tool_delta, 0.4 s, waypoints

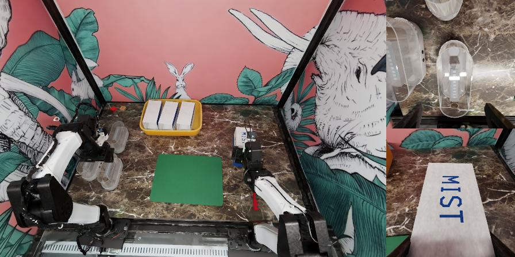R 240 745 444, 12 55 82, 99 0 -14, 79. L -402 732 381, -1 100 8, 100 2 -3, 80. Camera 878, 0 80 60, 100 0 0

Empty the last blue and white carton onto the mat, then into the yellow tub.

R481468462495499504496 L500500500500500500501
